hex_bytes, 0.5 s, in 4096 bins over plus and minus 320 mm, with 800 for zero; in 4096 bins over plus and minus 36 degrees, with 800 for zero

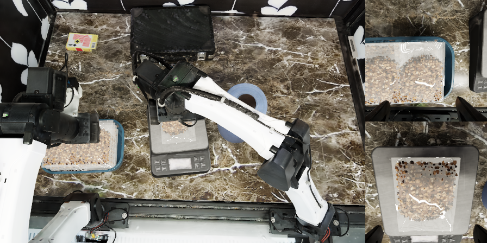R -10 688 274, -1 99 16, 99 -1 11, 93. L -249 626 205, 0 97 25, 100 -1 3, 75. Camera 821, 1 94 35, 100 -1 0

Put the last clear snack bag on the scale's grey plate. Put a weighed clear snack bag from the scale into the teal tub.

7C680F71B8F08D1832001800800800800800800360
